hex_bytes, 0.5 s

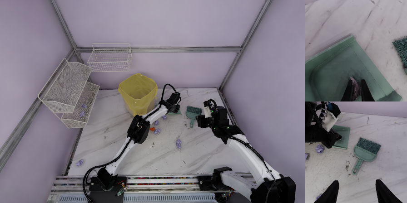R 304 715 455, -13 66 74, 98 0 18, 58. L 174 873 649, 34 76 56, 86 0 -52, 9. Camera 904, 0 78 63, 100 0 0

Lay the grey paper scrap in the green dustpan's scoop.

8008008008008008005FF7CA8148568057F67F5F30
